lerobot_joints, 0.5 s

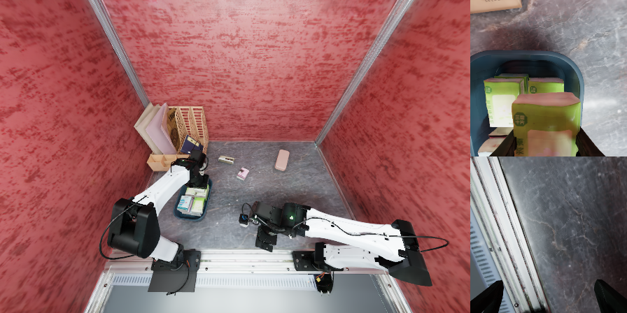R joints 69 77 59 -58 -2 -6, 91 -53 131, 5 23 -97, 97 -25 -1, 89. L joints -14 90 67 -53 -2 -8, 315 230 113, 23 -2 -97, -11 -99 0, 44. Camera -50 58 797, 63 -1 -77, 0 -100 1
{"right_j1.pos": 68.9, "right_j2.pos": 76.5, "right_j3.pos": 58.9, "right_j4.pos": -58.4, "right_j5.pos": -2.4, "right_j6.pos": -6.4, "right_grip.pos": 99, "left_j1.pos": -13.9, "left_j2.pos": 90.0, "left_j3.pos": 66.8, "left_j4.pos": -53.2, "left_j5.pos": -1.6, "left_j6.pos": -8.1, "left_grip.pos": 49}

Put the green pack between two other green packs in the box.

{"right_j1.pos": 68.9, "right_j2.pos": 76.5, "right_j3.pos": 58.9, "right_j4.pos": -58.4, "right_j5.pos": -2.4, "right_j6.pos": -6.4, "right_grip.pos": 100, "left_j1.pos": -13.8, "left_j2.pos": 92.2, "left_j3.pos": 60.8, "left_j4.pos": -43.9, "left_j5.pos": -1.5, "left_j6.pos": -8.1, "left_grip.pos": 46}
